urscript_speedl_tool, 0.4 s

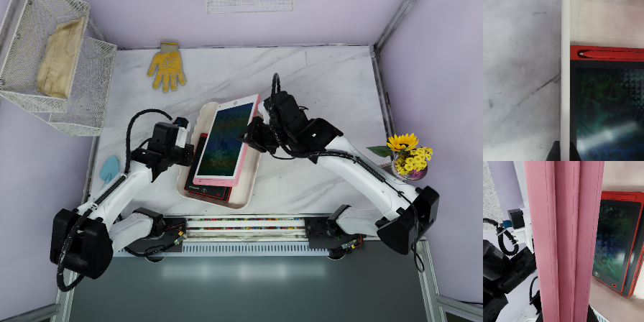R -5 682 282, -72 67 19, 64 74 -17, 16. L -195 843 302, 26 87 42, 96 -16 -25, 4. Camera 911, -1 95 30, 100 1 0

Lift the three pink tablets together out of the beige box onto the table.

speedl(in_tool([0.000, 0.001, -0.001, -0.01, 0.01, 0.00]), a=5) # right
rq_move(255) # right
speedl(in_tool([-0.001, 0.000, 0.002, 0.00, -0.01, 0.00]), a=5) # left
rq_move(255) # left
